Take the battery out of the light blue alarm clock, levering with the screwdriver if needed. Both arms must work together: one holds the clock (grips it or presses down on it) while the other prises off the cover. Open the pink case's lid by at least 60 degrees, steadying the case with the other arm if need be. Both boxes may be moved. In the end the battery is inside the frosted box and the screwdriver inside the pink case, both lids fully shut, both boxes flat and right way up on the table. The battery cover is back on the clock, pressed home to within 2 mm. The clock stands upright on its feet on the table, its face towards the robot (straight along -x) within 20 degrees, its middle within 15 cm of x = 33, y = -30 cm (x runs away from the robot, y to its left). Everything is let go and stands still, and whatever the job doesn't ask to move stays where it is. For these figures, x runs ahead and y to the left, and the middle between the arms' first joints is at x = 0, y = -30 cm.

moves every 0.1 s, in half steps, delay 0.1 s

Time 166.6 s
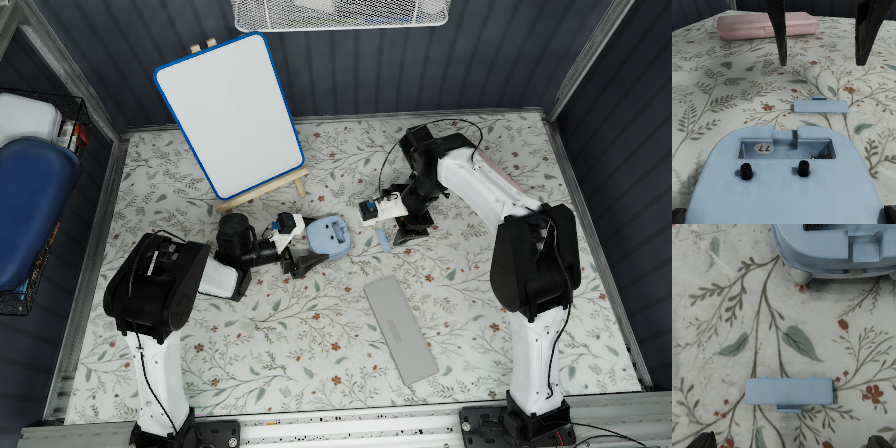C563 R526696346463592485471503596069 L487698342593519533533499406088

R493510499500498509500 L502506490
R493510499500498509500 L502506490
R494508497498496510500 L502506490
R495506498498496510500 L502506490
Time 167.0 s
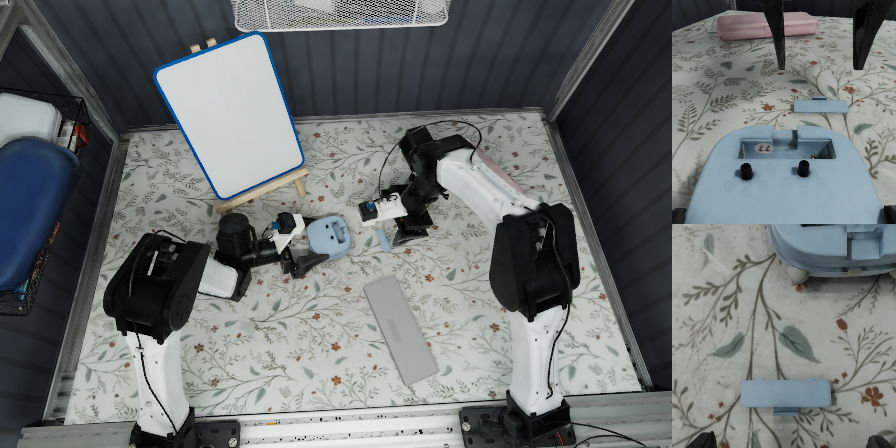C563 R525696346462591485470503596069 L487698342593519533533499406088

R495504498499496507500 L502506490
R495506498 L502506490
R497504499 L502506490
L502506490
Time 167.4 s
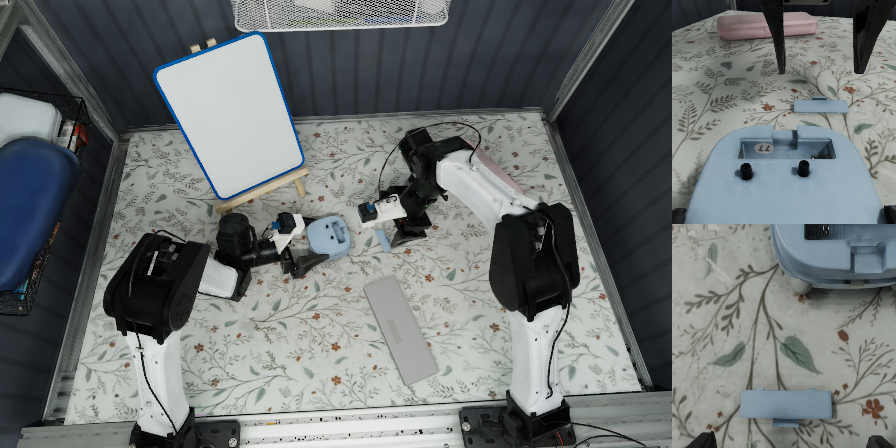C563 R524697346459590484469502595069 L487698342593519533533499406088

L502506490
L502506490
L502506490
R496514497 L502506490
R493526495 L502506490
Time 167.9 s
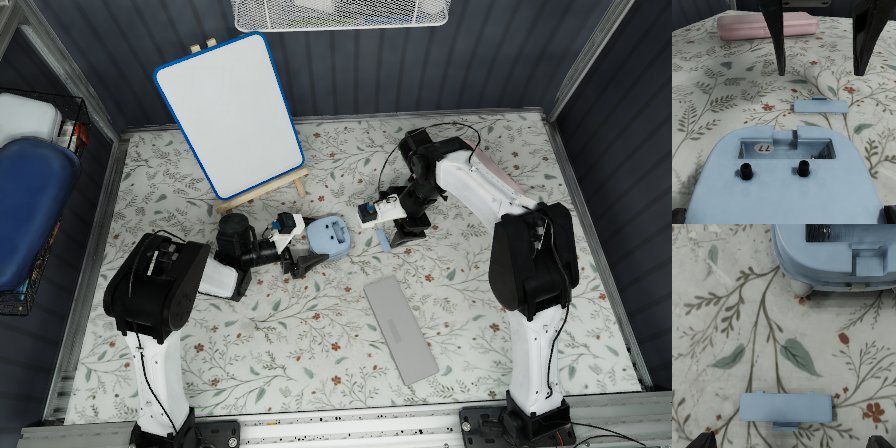C563 R524697346459590484468502595069 L487698342593519533533499406088

R493528495 L502506490
R495526498 L502506490
R491522500 L502506490
R491518500 L502506490
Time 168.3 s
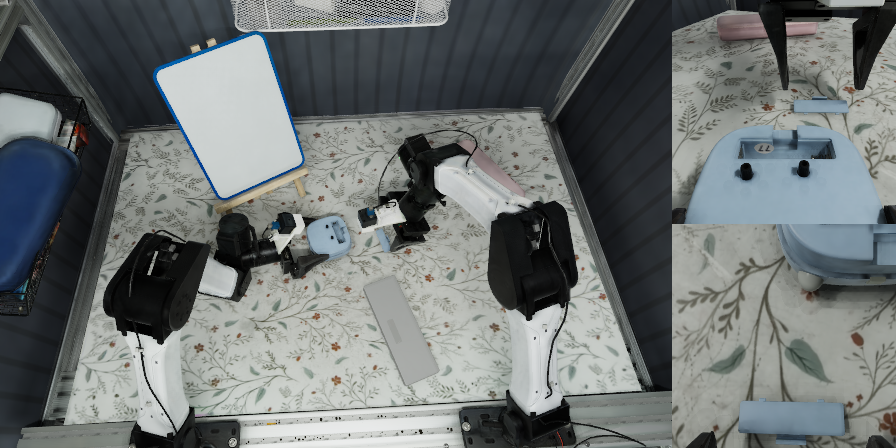C563 R524702345459590484468503595069 L487698342593519533533499406088

R491518500 L502506490
R491518500 L502506490
R493516499 L502506490
R495516498 L502506490
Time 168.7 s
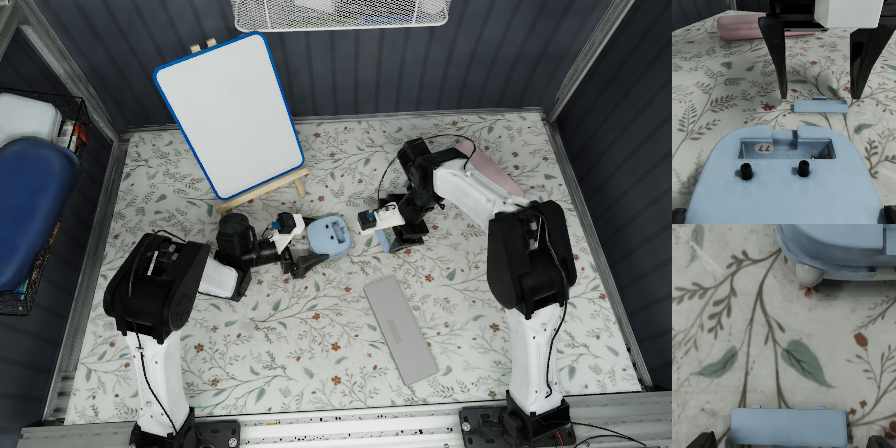C563 R524704345459590484468502595069 L487698342593519533533499406088

R496516497498500496500 L502506490
R496512497 L502506490
R496508497 L502506490
R496506497 L502506490
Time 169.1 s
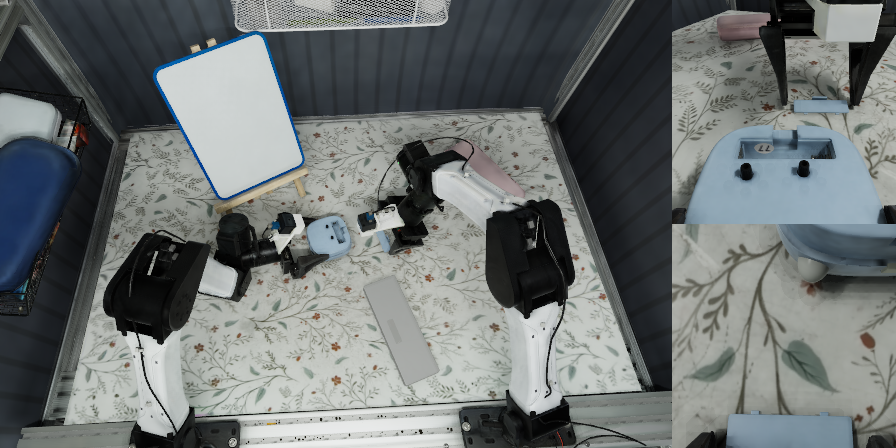C563 R524706345459590484468502595068 L487698342593519533533499406088

R496506497 L502506490
R496506497 L502506490
R496506497499502498495 L502506490
R496506497499502498495 L502506490
R496506497499500498494 L502506490
R500506496498500496494 L502506490
R500506496498500496494 L502506490
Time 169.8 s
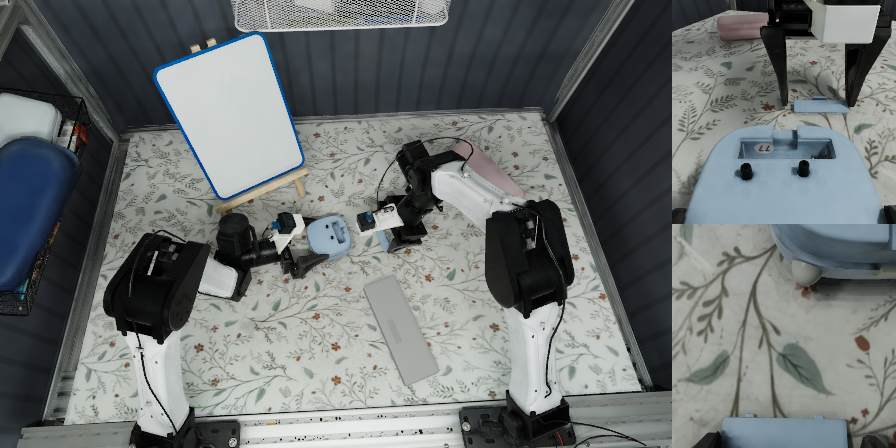C563 R524706345459590485468501595061 L487698342593519533533499406088

R502506495498500496494 L502506490
R504506495498502496494 L502506490
R504506495498502496494 L502506490
R504506495498500496494 L502506490
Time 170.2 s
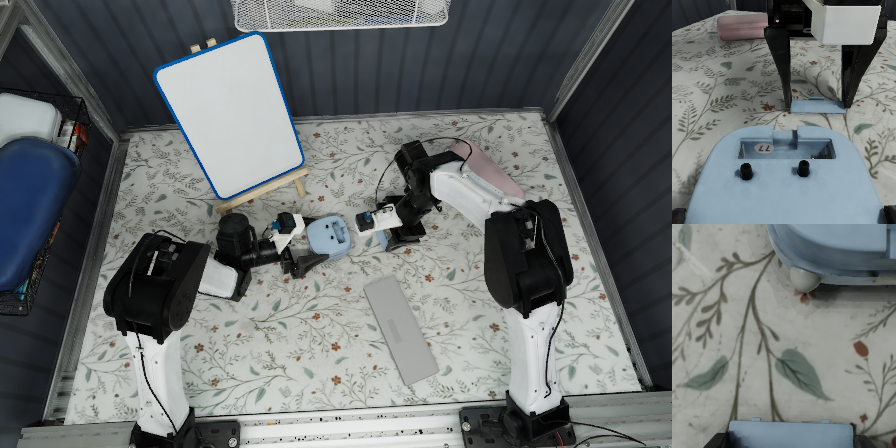C563 R523706345458590485469501595054 L487698342593519533533499406088

R506506494498500496494 L502506490
R506506494498500496495 L502506490
R506506494498500496507 L502506490
R506506494 L502506490
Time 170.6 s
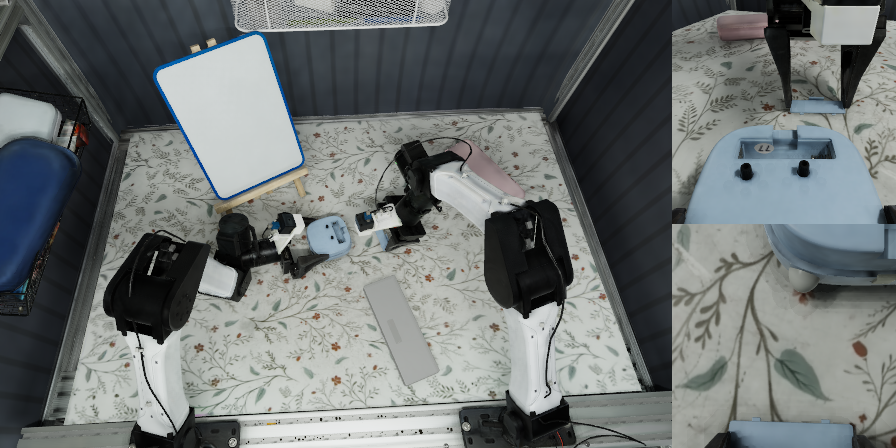C563 R523706345458590485469501595054 L487698342593519533533499406088

R506504494 L502506490
R506504494 L502506490
R506504494 L502506490
R506506494 L502506490
R506506494 L502506490
R506504494 L502506490
R506504494 L502506490
R506504494 L502506490
R506504494 L502506490
R504484495 L502506490
R503462496497500499500 L502506490
R496436500497500504500 L502506490
R486410507497500511500 L502506490
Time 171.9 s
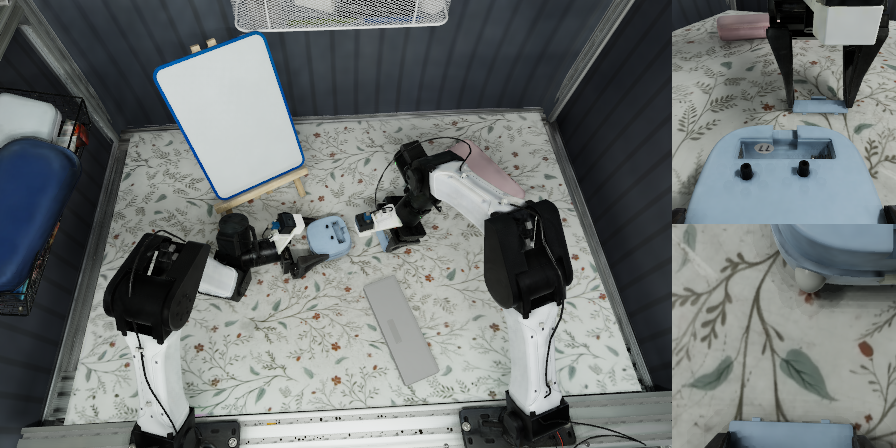C563 R523705344460590482468505595054 L487698342593519533533499406088

R465392523499500523500 L502506490
R449388527495500537500 L502506490
R434400521489500544500 L502506490
R428410513484498547500 L502506490
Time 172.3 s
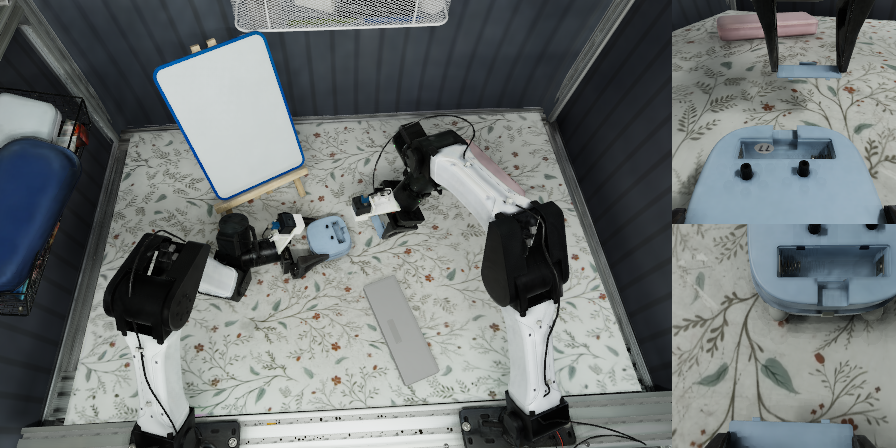C563 R518692349452586482468501595054 L487698342593519533533499406088

R426430501486498541500 L502506490
R424440493489500535500 L502506490
R425456483493500526500 L502506490
R427466486498500522500 L502506490
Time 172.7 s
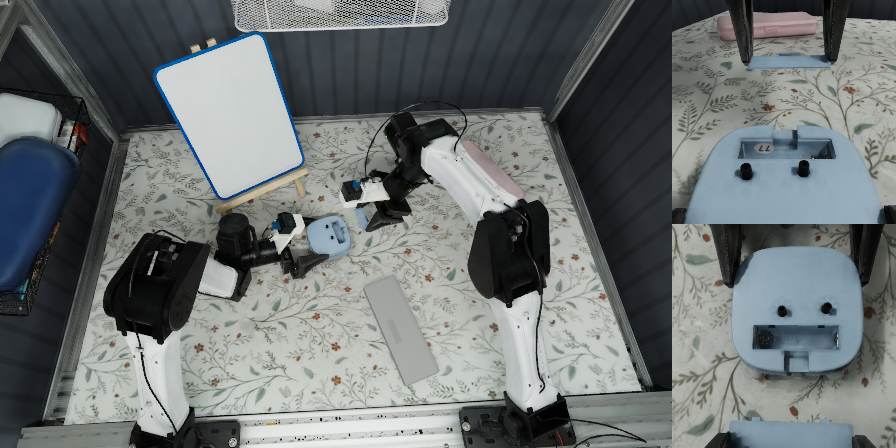C563 R507689347443578475467506594054 L487698342593519533533499406088

R447468499503502519500 L502506490
R458478506505504518500 L502506490
R466486509504504516500 L502506490
R472484510506504515500 L502506490
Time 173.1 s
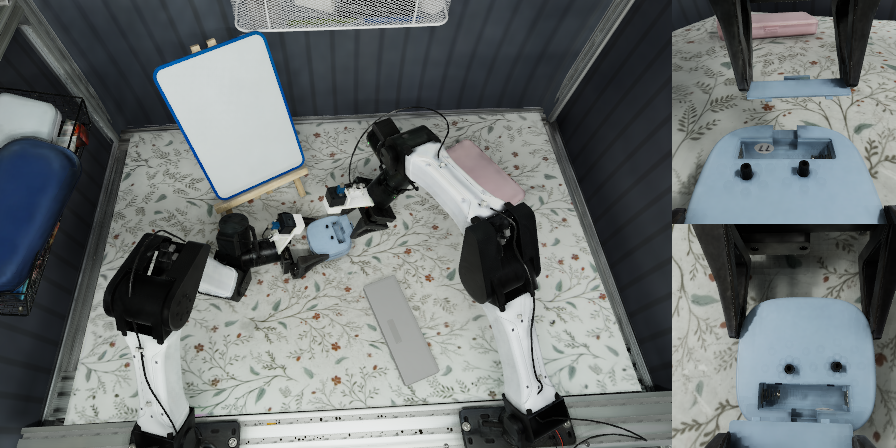C563 R502691345442577474467506594054 L487698342593519533533499406088

R472482510507502517500 L502506490
R475486509506502515500 L502506490
R479484511506502515500 L502506490
R480478513506502515500 L502506490
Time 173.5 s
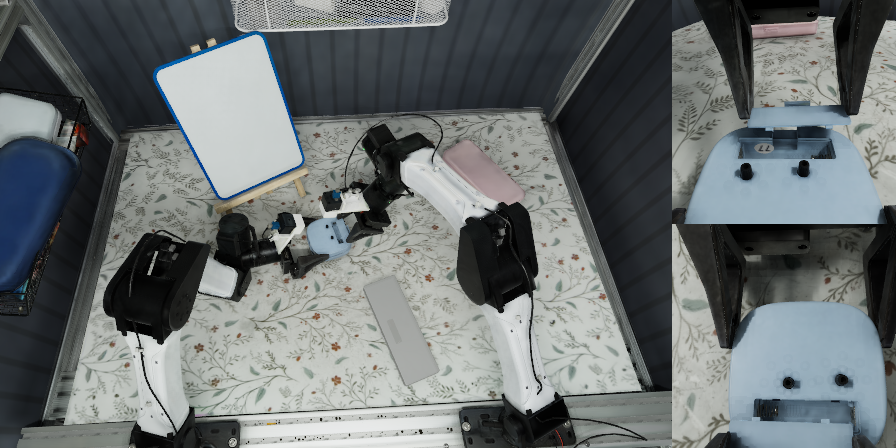C563 R500693345442577475468507594054 L487698342593519533533499406088

R482478514508500516500 L502506490
R484484513506500515500 L502506490
R487488509506500515500 L502506490
R491488509506500511500 L502506490
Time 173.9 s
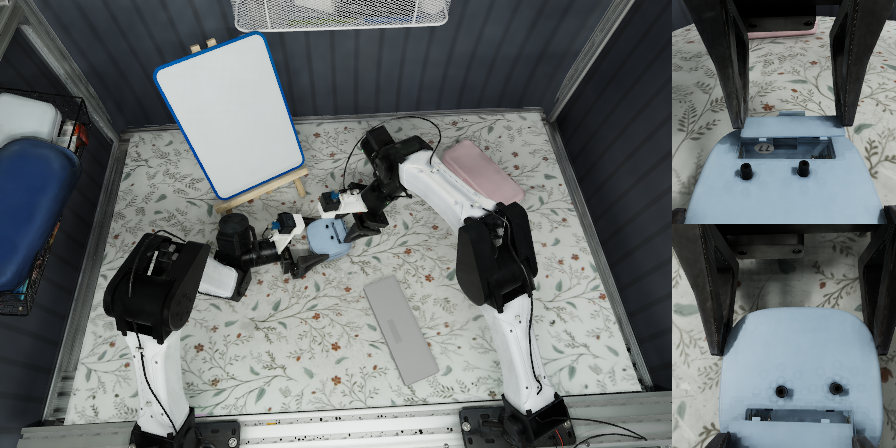C563 R499694345440576476467504594054 L487698342593519533533499406088

R493486508505500509500 L502506490
R497482506504500507500 L502506490
R497482506504500507500 L502506490
R497482508504500507500 L502506490
R498480505502502508500 L502506490
R498482505501500506500 L502506490
R498482505501500506500 L502506490
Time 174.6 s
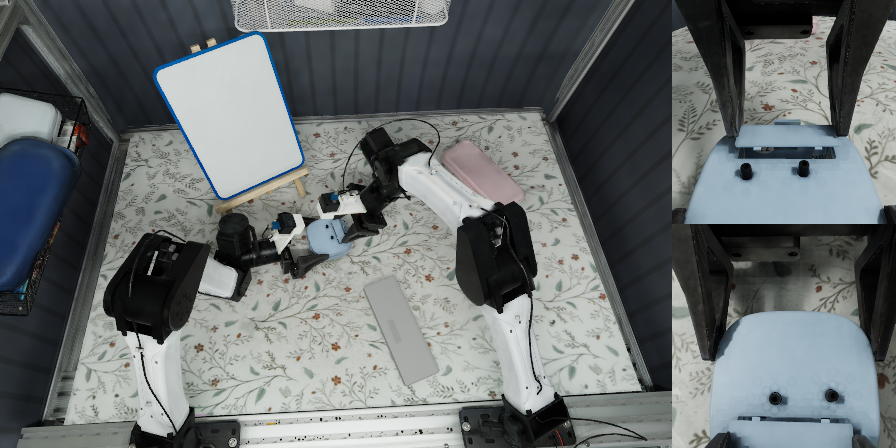C563 R498695346438575476467503594054 L487698342593519533533499406088

R498480505 L502506490
R498482505 L502506490
R497482504 L502506490
R496484505 L502506490
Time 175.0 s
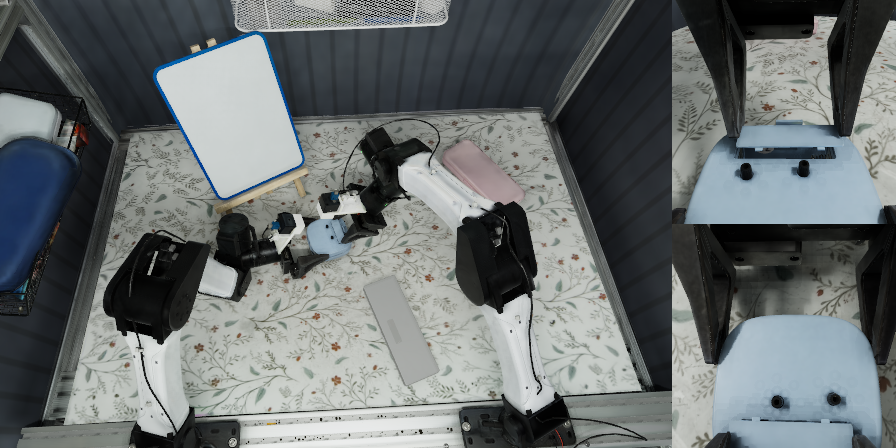C563 R498694345438574475467504594054 L487698342593519533533499406088

R497488506 L502506490
R498490505 L502506490
R500494504 L502506490
L502506490
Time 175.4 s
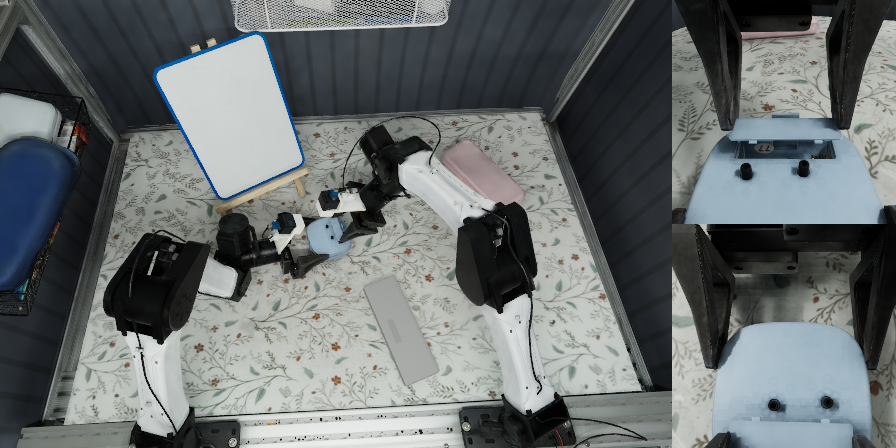C563 R497693346437574476467503594054 L487698342593519533533499406088

L502506490
R504504503505500497500 L502506490
R505508504505500493500 L502506490
R505512504505500493500 L502506490
R506516503507500492500 L502506490
R506514503505500493500 L502506490
R506514503505500493500 L502506490
R505514502505500493500 L502506490
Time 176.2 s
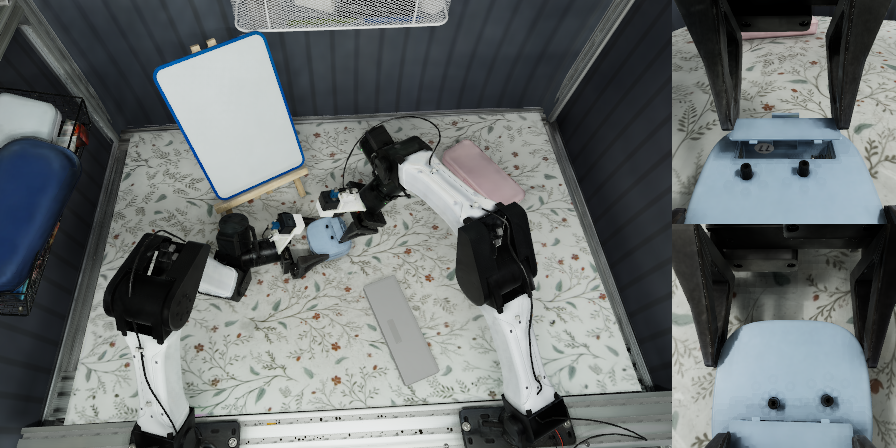C563 R497693346437574476467503594054 L487698342593519533533499406088

R505514502505500493500 L502506490
R505512502503500494500 L502506490
R507512501503500494500 L502506490
R505510502503500494500 L502506490
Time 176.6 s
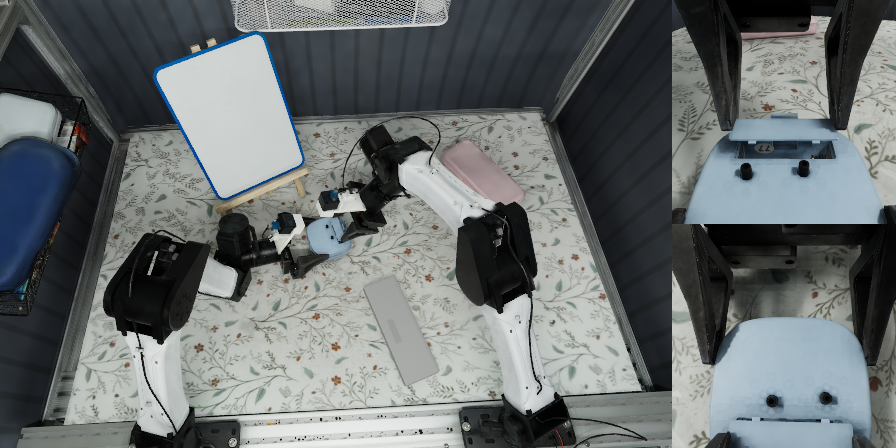C563 R498694346438575477467502594054 L487698342593519533533499406088

R504508500 L502506490
L502506490
L502506490
L502506490
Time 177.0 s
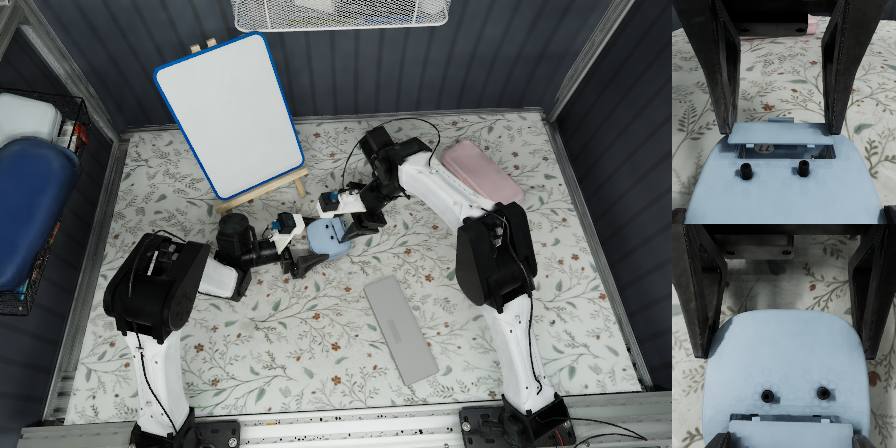C563 R498695347439576478467501594054 L487698342593519533533499406088

L502506490
R504502498 L502506490
R503502496 L502506490
R503502496 L502506490
R501502497 L502506490
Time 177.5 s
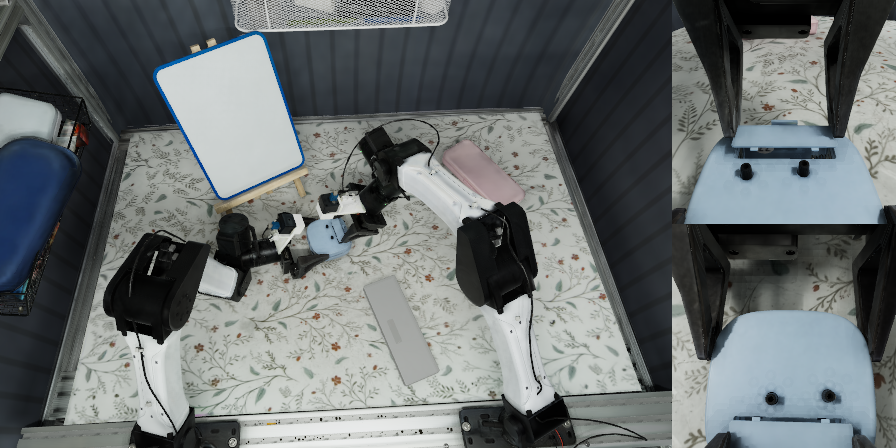C563 R498695346439576477467502594054 L487698342593519533533499406088

L502506490
L502506490
L502506490
L502506490
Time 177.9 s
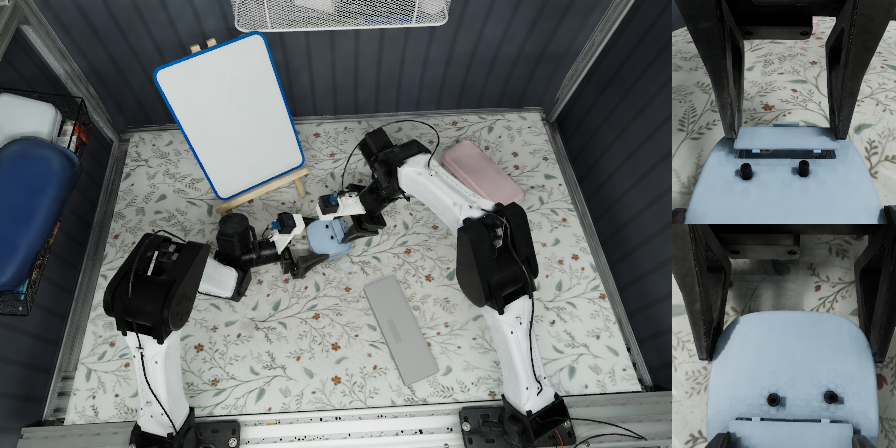C563 R498695346439576478467501594054 L487698342593519533533499406088

L502506490
L502506490
L502506490
R501496497 L502506490
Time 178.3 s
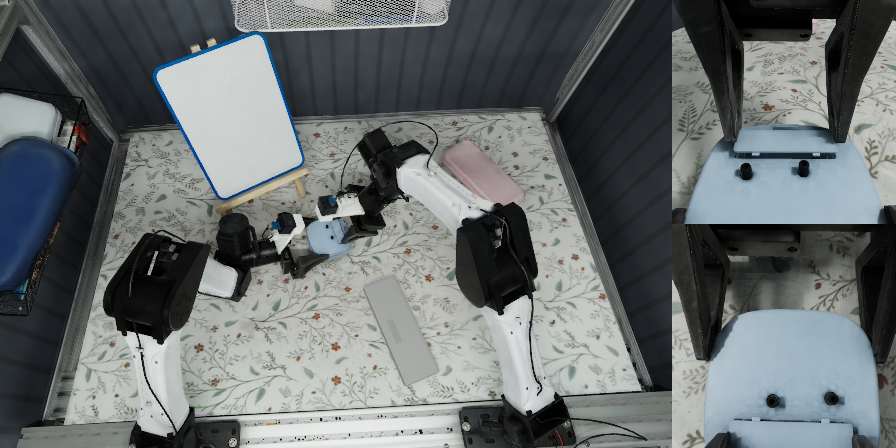C563 R498696346440577478466500594054 L487698342593519533533499406088

R501496497 L502506490
R501496497 L502506490
R501496497 L502506490
R501496497 L502506490
R501498497 L502506490
R501498497 L502506490
L502506490
R501498497 L502506490
L502506490
R499498498 L502506490
R501498497 L502506490
L502506490
L502506490
L502506490
L502506490
L502506490
R499500498498500501504 L502506490
R499502498 L502506490
L502506490
L502506490
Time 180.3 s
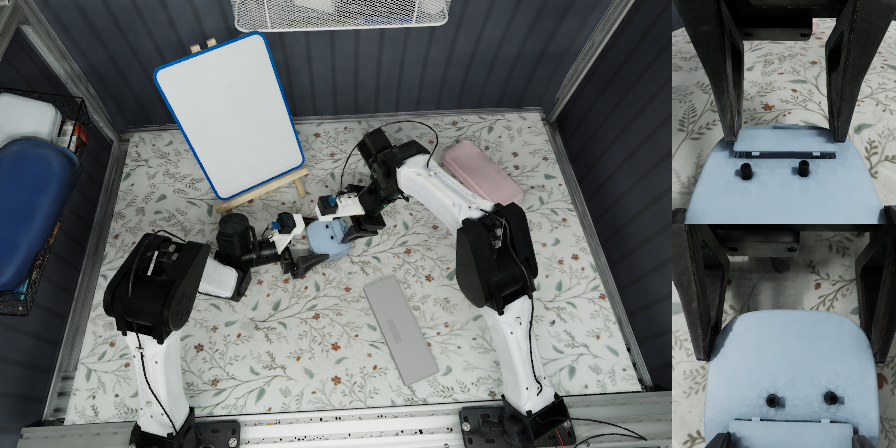C563 R498696346440577478467501594054 L487698342593519533533499406088

R499502498498500501514 L502506490
R499502498498500501513 L502506490
R499502498498500501509 L502506490
R492500506 L502506490
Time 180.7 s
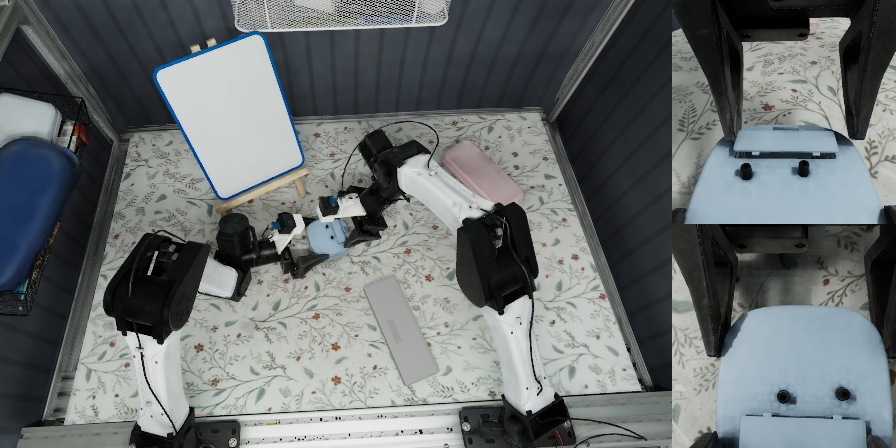C563 R499696345441577476467504594066 L487698342593519533533499406088

R492500506 L502506490
R492500506 L502506490
R492500506 L502506490
R492500506 L502506490
R492494506503500505500 L502506490
R495488507501500506500 L502506490
R497480506501500506500 L502506490
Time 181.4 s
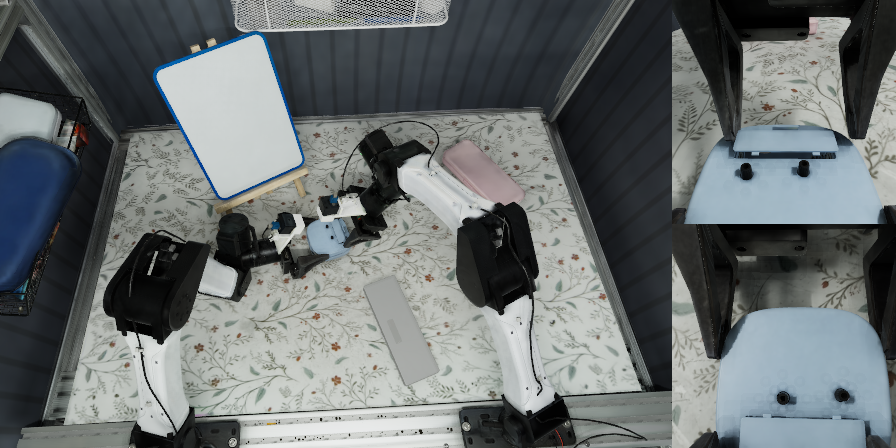C563 R498695345440576476467504594066 L487698342593519533533499406088

R496476505499500507500 L502506490
R497478506501500506500 L502506490
R499482507 L502506490
R501488506 L502506490
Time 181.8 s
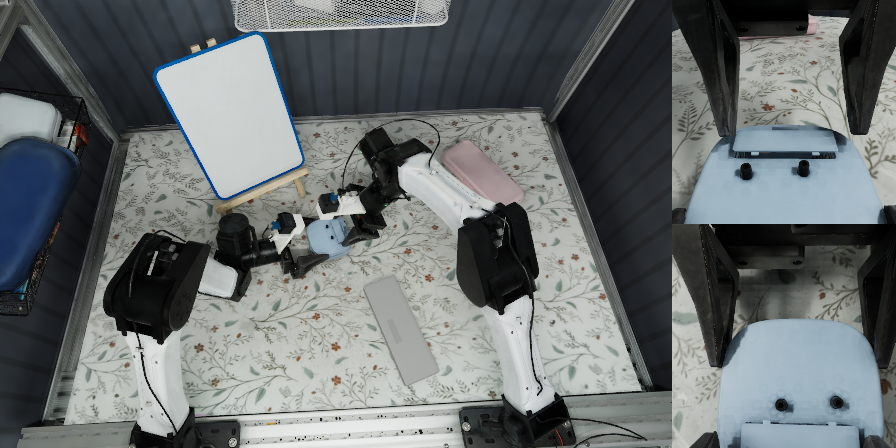C563 R498694345438574476467503594066 L487698342593519533533499406088

R501488506 L502506490
R501490506 L502506490
R501490506 L502506490
R501492506 L502506490
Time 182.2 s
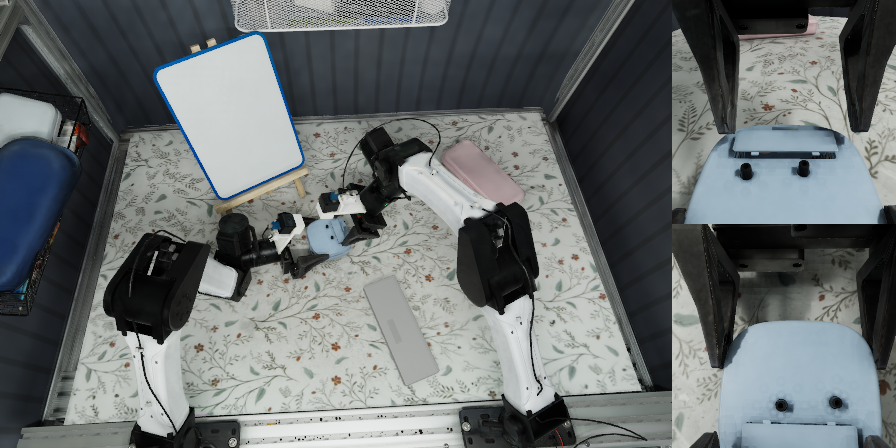C563 R498693345437574476467503594066 L487698342593519533533499406088

R502494504 L502506490
L502506490
L502506490
L502506490
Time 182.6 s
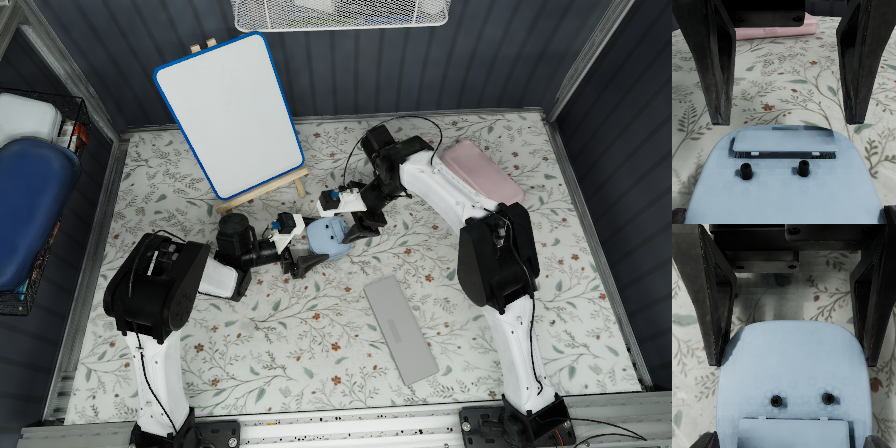C563 R498692345437574476467503594066 L487698342593519533533499406088

L502506490
R498500501500500500483 L502506490
R498500501500500500483 L502506490
R497502499500500500472 L502506490
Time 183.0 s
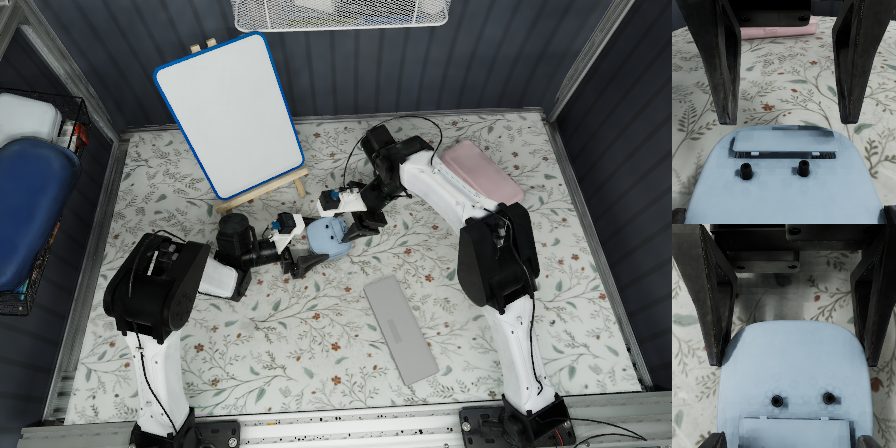C563 R498692346437574476467503594050 L487698342593519533533499406088

R499504498500500500481 L502506490
R499508498500500500479 L502506490
R499512498500500500488 L502506490
R501524497499500498494 L502506490
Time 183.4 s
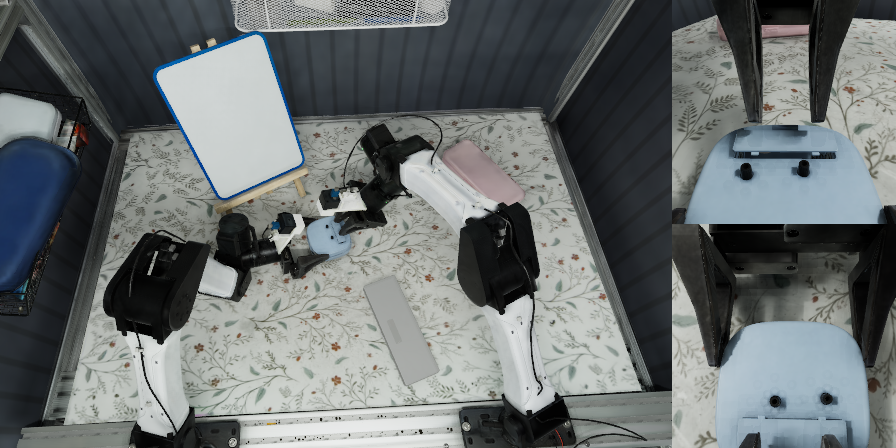C563 R498692346437574476467502595021 L487698342593519533533499406088

R504534495498500496500 L502506490
R510546493497500490500 L502506490
R514554493495500487500 L502506490
R519562492496500484500 L502506490
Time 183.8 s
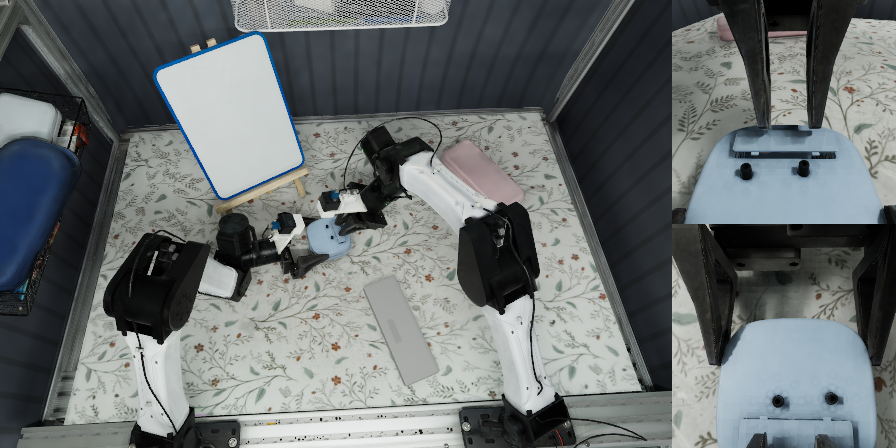C563 R498693345437574476467503594021 L487698342593519533533499406088

R523572492496500480500 L502506490
R525580491495500478500 L502506490
R525584491495500478500 L502506490
R527584490493500479500 L502506490
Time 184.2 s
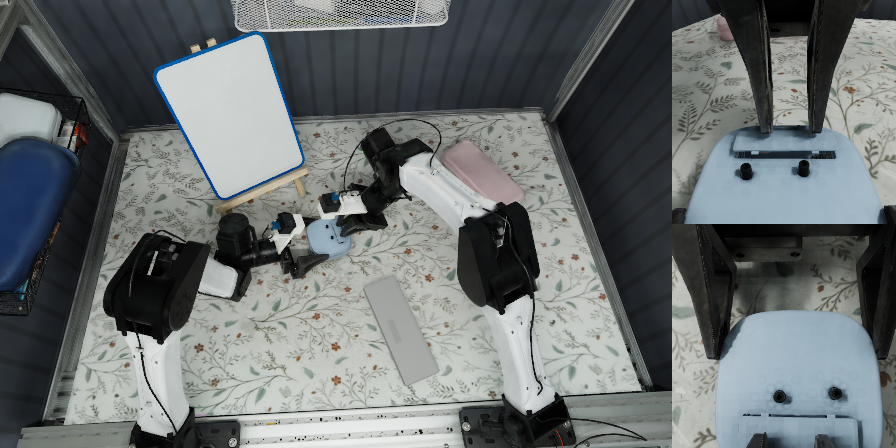C563 R499695345439575476467503594021 L487698342593519533533499406088

R527584490492500477500 L502506490
R526584489492500477500 L502506490
R527582490492502477500 L502506490
R525580491493500479500 L502506490
R525576491493500479500 L502506490
R517552493494500485500 L502506490
R510526497497500490500 L502506490
R502498499499500498500 L502506490
R495468503500500504500 L502506490
R495472503 L502506490
R494478501 L502506490
R500494496 L502506490
